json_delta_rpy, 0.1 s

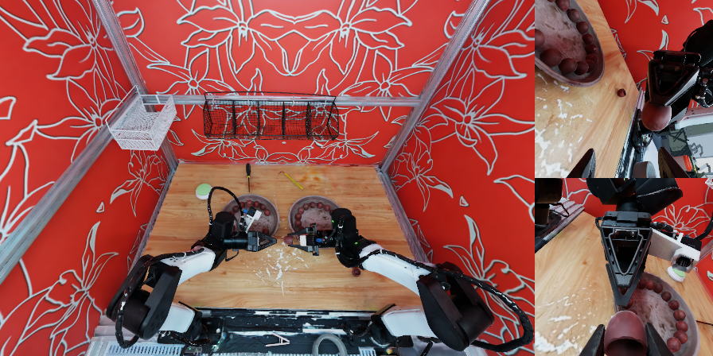R 242 -24 166, 6 97 -24, 89 5 45, 30. L 246 46 145, 9 -97 -21, -42 -23 88, 52. Camera -92 60 861, 66 0 -75, 1 -100 1

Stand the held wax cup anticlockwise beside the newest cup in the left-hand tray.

{"right": {"position": {"x": 0.0, "y": 1.1, "z": -3.6}, "rotation": {"roll": 1.3, "pitch": 0.3, "yaw": 0.3}, "grip": 0.25}, "left": {"position": {"x": -0.5, "y": -0.9, "z": -1.3}, "rotation": {"roll": -1.2, "pitch": 0.2, "yaw": 0.0}, "grip": 0.54}}
